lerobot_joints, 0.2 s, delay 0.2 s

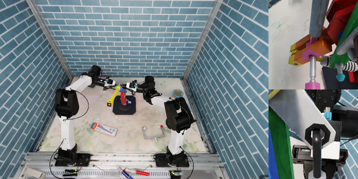R joints 22 107 66 40 -59 -36, 396 6 257, 17 99 -1, 81 -14 57, 10. L joints -10 126 108 -45 60 91, 466 69 176, 7 -89 -45, -86 17 -47, 12. Camera -151 -63 861, 65 -1 -76, 0 -100 1
{"right_j1.pos": 21.5, "right_j2.pos": 106.7, "right_j3.pos": 65.7, "right_j4.pos": 40.1, "right_j5.pos": -58.6, "right_j6.pos": -35.7, "right_grip.pos": 11, "left_j1.pos": -10.4, "left_j2.pos": 126.4, "left_j3.pos": 108.5, "left_j4.pos": -44.8, "left_j5.pos": 59.6, "left_j6.pos": 91.3, "left_grip.pos": 13}

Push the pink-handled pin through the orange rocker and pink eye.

{"right_j1.pos": 21.5, "right_j2.pos": 106.7, "right_j3.pos": 65.7, "right_j4.pos": 40.0, "right_j5.pos": -58.5, "right_j6.pos": -35.7, "right_grip.pos": 0, "left_j1.pos": -11.2, "left_j2.pos": 126.3, "left_j3.pos": 108.2, "left_j4.pos": -43.4, "left_j5.pos": 59.1, "left_j6.pos": 89.8, "left_grip.pos": 0}
